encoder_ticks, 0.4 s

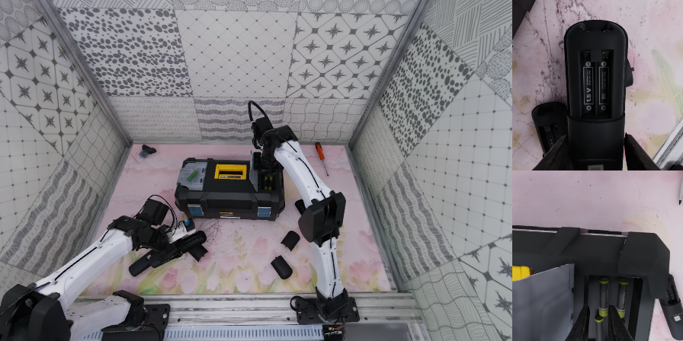R joints 24 124 132 -81 4 23, 438 -120 201, 27 6 -96, 2 -100 -6, 16. L joints -20 69 42 -51 11 39, 195 198 82, 10 -27 -96, -87 -50 5, 49. Camera -86 -51 896, 60 -4 -80, -3 -100 2
2321,3463,3555,1128,2091,2306,16,1819,2831,2530,1463,2178,2497,49

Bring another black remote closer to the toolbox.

2323,3459,3560,1130,2113,2314,15,1619,2853,2549,1542,2101,2263,30
